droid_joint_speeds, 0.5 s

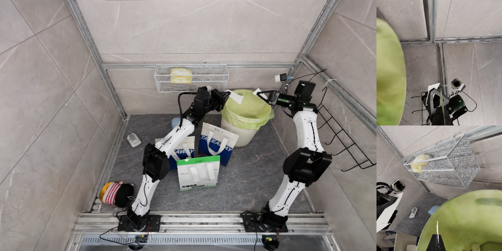R joints -17 112 118 -28 -70 9, 508 -297 397, 58 80 -13, 66 -56 -50, 0. L joints -37 129 129 4 17 -91, 500 -134 406, 59 -80 8, -5 6 100, 0. Camera -122 62 887, 65 1 -76, 0 -100 -1

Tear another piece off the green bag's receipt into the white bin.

[0.00, -0.01, -0.02, 0.03, 0.00, 0.03, 1.00, 0.00, 0.00, -0.01, 0.02, 0.00, -0.01, 1.00]
